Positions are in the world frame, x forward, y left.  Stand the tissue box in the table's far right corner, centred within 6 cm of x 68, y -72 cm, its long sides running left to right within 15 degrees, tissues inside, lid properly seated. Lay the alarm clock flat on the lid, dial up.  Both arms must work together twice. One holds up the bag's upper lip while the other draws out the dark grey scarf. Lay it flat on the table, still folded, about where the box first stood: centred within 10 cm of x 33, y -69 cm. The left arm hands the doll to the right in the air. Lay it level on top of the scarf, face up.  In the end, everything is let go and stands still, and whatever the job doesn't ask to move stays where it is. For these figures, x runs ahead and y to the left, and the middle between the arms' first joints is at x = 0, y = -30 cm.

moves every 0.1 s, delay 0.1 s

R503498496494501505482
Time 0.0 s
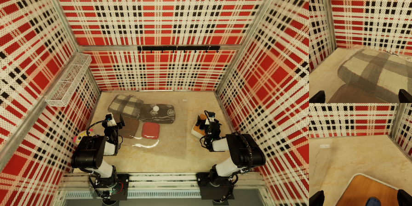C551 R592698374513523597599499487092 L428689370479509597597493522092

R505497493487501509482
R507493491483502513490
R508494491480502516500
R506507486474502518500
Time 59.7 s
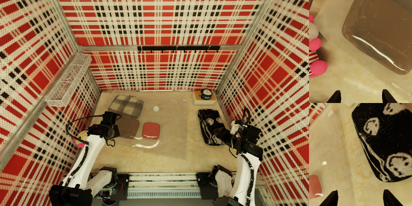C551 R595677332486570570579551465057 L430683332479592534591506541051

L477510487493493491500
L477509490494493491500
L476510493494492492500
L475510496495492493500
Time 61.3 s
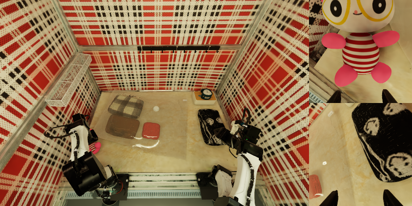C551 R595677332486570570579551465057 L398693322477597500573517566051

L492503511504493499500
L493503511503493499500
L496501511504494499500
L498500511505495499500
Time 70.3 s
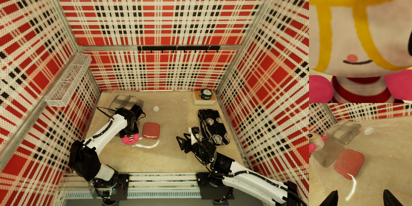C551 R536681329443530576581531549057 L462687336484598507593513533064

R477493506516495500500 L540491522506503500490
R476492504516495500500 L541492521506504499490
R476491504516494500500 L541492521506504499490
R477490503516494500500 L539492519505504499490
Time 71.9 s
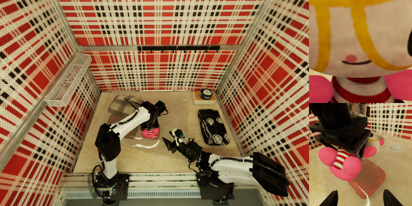C551 R517682331430515570571511569057 L490688347488599512597509523064

R499495501504500501500 L507493504503501501490
R501495501504500501500 L505493503
R502495502503501501500 L504493503
R502496502503501501500 L504493503
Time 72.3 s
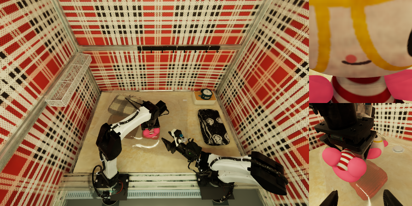C551 R516682330429514569570510570057 L491688347488599512597509522064

R503496502503502501500 L504493503503501501490
R503497502 L503494503
R503499502 L500497503
R503502501 L498499503
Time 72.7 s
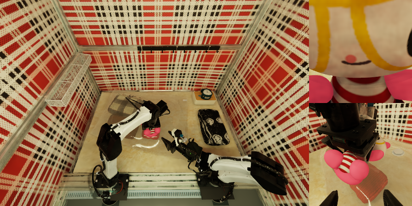C551 R516680330429511569570510571057 L492686347488598514597508521064

R503504501 L499500502
R503505501
R502505500
R501503500
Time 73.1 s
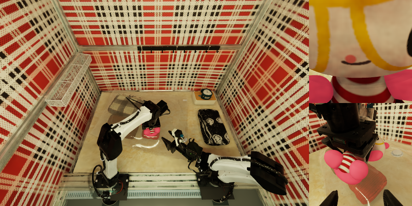C551 R516680330429511570571509570057 L492686348487598515597509522064

hold
hold
hold
R491504507500499500500
R483506514501498501500
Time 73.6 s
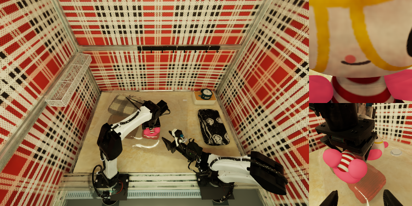C551 R516681331430512570571509570057 L492686348487598515597509522064

R476505519502498502500
R474493520505498505500
R476477515507497509500
R479475514506497509500
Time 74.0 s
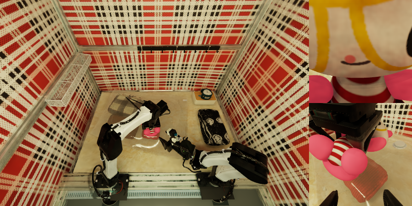C551 R511689336431516570572507569057 L492686348487598515597509522064

R483479512505498508500
R484484512503498506500
R487488508503498504500
R489488508502498504500
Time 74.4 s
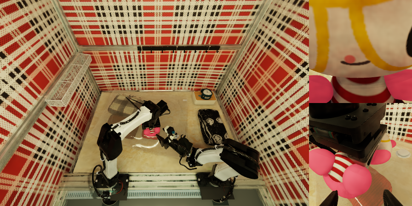C551 R508687339430512570571508570057 L492686348487598515597509522064

R489488508502498503500
R488489509502499503500
R488490509502499503500
R489492508502499502500
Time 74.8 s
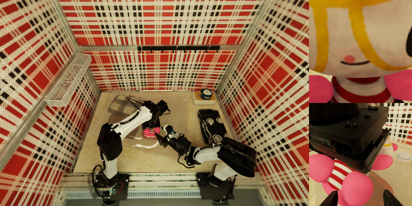C551 R506686340429511570571508570057 L492686348487598515597509522064

R491492507501499502500
R493490505502499503500
R494491504501498503500
R495492503
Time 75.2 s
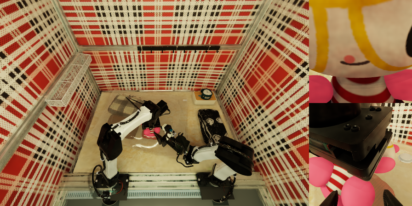C551 R504686342429511570571508570057 L492686348487598515597509522064

R495492503
R495492503
R496493502
R497496502
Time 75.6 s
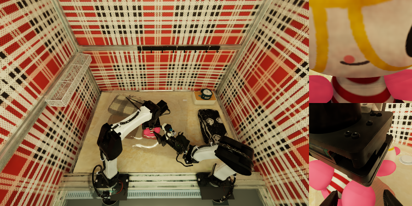C551 R503684342428509569570508571057 L492686348487598515597509522064

R499499501
hold
hold
hold
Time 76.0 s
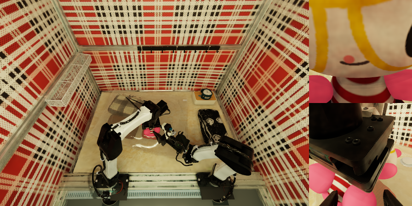C551 R503684342428509569569509572057 L492686348487598515597509522064

hold
R500500500500501500460
R500500500500501500460
R500499500501501500462
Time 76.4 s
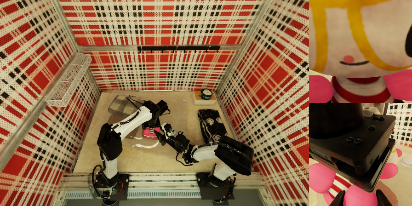C551 R503684342428509568569509572030 L492686348487598515597509522064

R500500500500500500471
R500500500500501500471
R500500500500501500471
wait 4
L499500499500500500524
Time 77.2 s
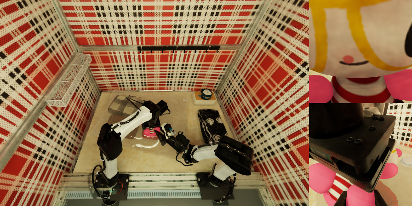C551 R503684342428509569569509572030 L492686348487598515597509522063

L499500499500500500523
L499500499500499500520
R499495499
R498493499
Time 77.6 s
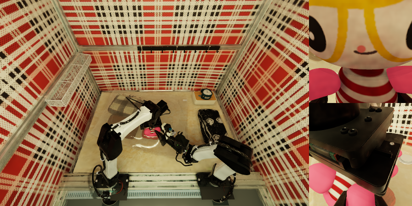C551 R504686343429511570571508570030 L492686348487598516597509522085

R498494498
R498494498 L499495499498500498500
R498494498 L498490499498500497500
R498494499 L497478500496500494500
R499494499 L496468501495500492500
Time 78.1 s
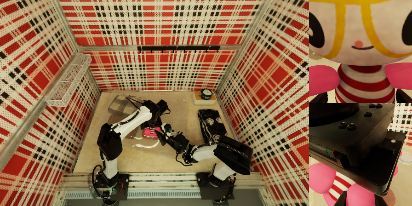C551 R504686343429511570571508570030 L493685348489598514597508522085

R499494499 L487464501495500492500
R499494499 L480467498495501494500
R500495499 L469477492496502500500
R500496500 L462481491498502503500
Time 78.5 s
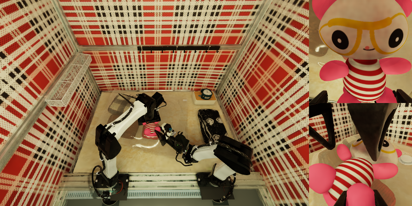C551 R503685343429510570571508570030 L489674349497599511597500523085

R505496500 L458483491501502505500
R510498501 L455487492502502507500
R524499503499502500490 L453491493502502509500
R537504504498503499490 L453492496503502510500
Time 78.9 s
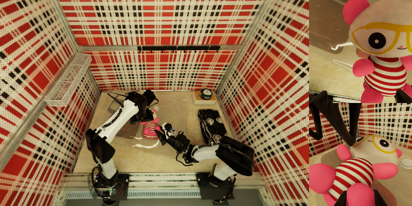C551 R504681343428506569569509571030 L477668347495599513597502523085

R547511505497504497490 L465496498502502508500
R547515504496504497490 L478498499501502506500
R544518502495503496490 L489501500501502505500
R542520500494502495490 L492503501500501504500
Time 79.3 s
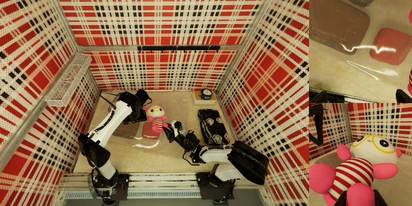C551 R519678346432502574574510567030 L470667346491599514597506523085

R542520500493502495490 L493503501500501504500
R542520500493502495490 L493502501500501503500
R541523500492501495490 L494502500
R540527499491501495490 L495501500
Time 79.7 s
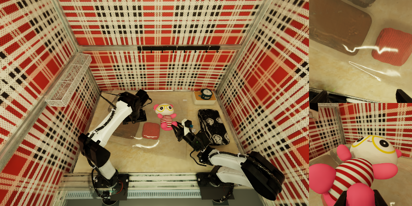C551 R533675348437500577577510563030 L469667346489598514597508521085

R539528498490500495490 L497500501
R538528497489499495490
R537527497489499496490
R536528496489499496490
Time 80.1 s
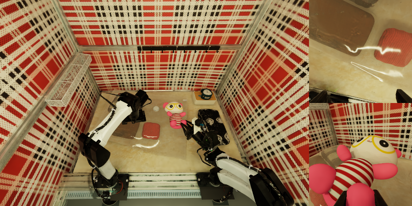C551 R548674350441500581580511559030 L468668346487598514597509521085

R535531496488498496490
R534531496488498497490
R534530495488498498490
R532529494489497499490
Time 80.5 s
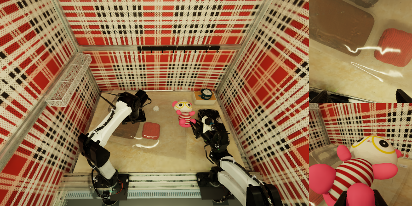C551 R561675351445502584583511554030 L468667346488598514597509521085

R532527494490497499490
R531525494490496500490
R531524495491497500490
R531520496492498501490
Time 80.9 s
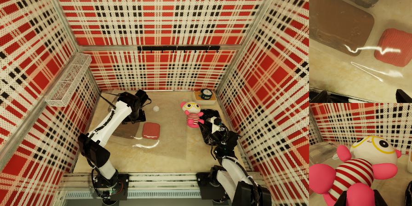C551 R577678351449506586586513550030 L468667346488598514597509521085

R532516497494499501490
R533513497495500501490
R534513497497500501490
R534512497497500501490
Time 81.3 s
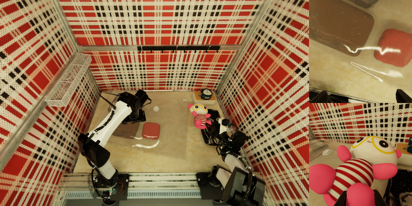C551 R588680352453509588588515545030 L468667346488598515597509521085

R534514497497500501490
R534512497498501501490
R534513497498501501490
R534515496498501502490
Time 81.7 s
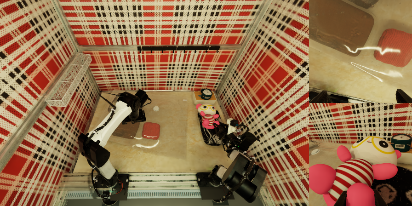C551 R603682352459510591591514539030 L468667346488598515597509521085

R531517496498501502490
R526519496498501503490
R517519496498500503490
R509521496498499503490
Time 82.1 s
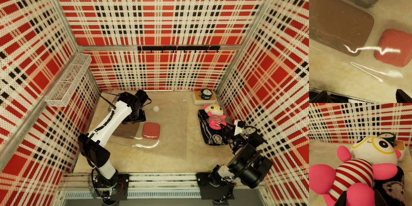C551 R614685352464510593593514535029 L468667346488598515597509521085

R504521497498498503490
R501522497498498504490
R500518496497498504490
R498517495497498504490
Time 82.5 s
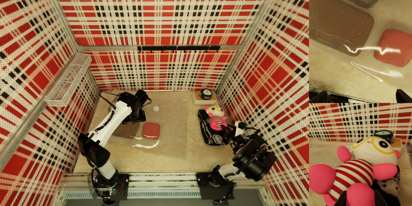C551 R616688353463509593593513535029 L468667346488598515597509521085

R497518495497499504490
R496521495497499506490
R496523495496499506490
R495524494495499507490
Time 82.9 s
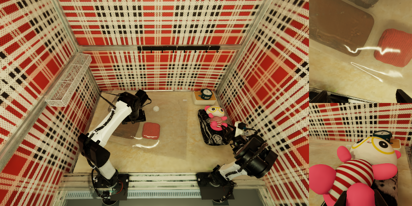C551 R617690353463509593593509536029 L468667346488598515597509521085

R494521493495499508490
R493520493495499508490
R492519492495499508490
R492518492494499508490
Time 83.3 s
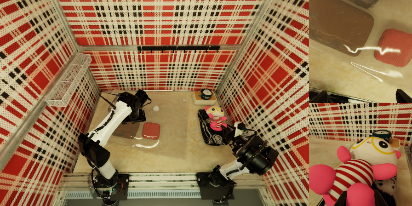C551 R617691353463508593593507536029 L468667346488598515597509521085

R492518492494499509490
R492518492494499510490
R493516493494499509490
R496511496496499506490
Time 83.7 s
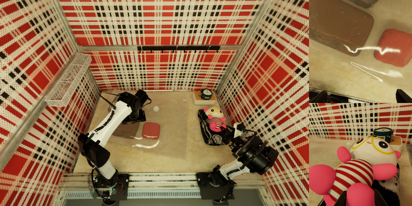C551 R616694352462509592592512536029 L468667346488598515597509521085

R498506498497500504490
R498505499497500503490
R498505499498500503490
R498504499498500503490
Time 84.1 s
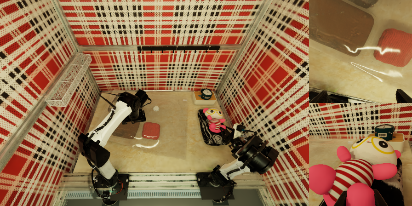C551 R616695352462510592592514536029 L468667346488598515597509521085

R499503499
R499503499
R499502500
hold
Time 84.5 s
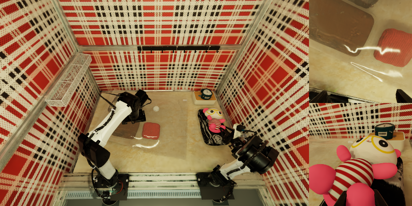C551 R616695351462510592592516536029 L468667346488598515597509521085

hold
hold
hold
hold
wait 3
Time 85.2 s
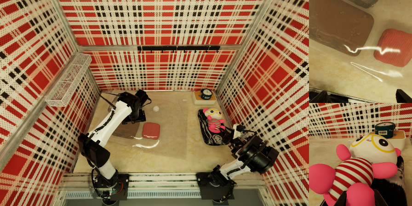C551 R615696351462510592592517536029 L468667346488598515597509521085

R501499500501500499529
R501499500501500499529
R501498500501500498525
R501496501502500497500
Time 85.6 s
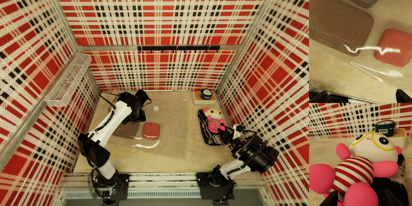C551 R615696351462511592591520536057 L468667346488598515597509521085

R501496501502500497500
R501496501502500497500
R501496501502500497500
R501496501
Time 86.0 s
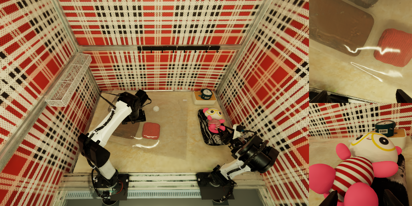C551 R615696351462510592591519536057 L468667346488598515597509521085

R502491498
R503485495
R504477491500501499500
R504472489498501499500
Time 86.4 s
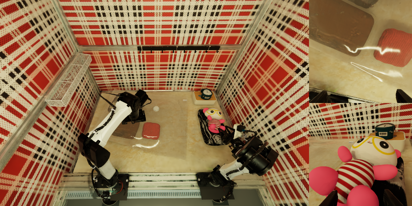C551 R615693350462510592592516536057 L468667346488598515597509521085

R501466487492505499500
R495463485487509500500
R493480488486508503500
R495501491487506507500
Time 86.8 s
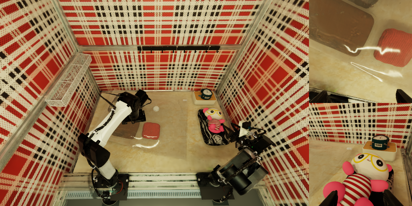C551 R615674346469513594595504531057 L468667346488598515597509521085

R500519496488504510500
R502518498491503509500
R503509499495503504500
R503503499497502501500
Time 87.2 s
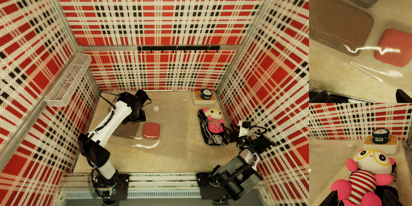C551 R614679345469519593595516528057 L468667346488598515597509521085

R503502500
R503500500
R503497501
R502497501
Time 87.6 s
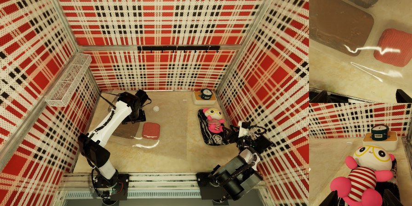C551 R615680345470521593595518526057 L468667346488598515597509521085

R501498501
hold
hold
hold
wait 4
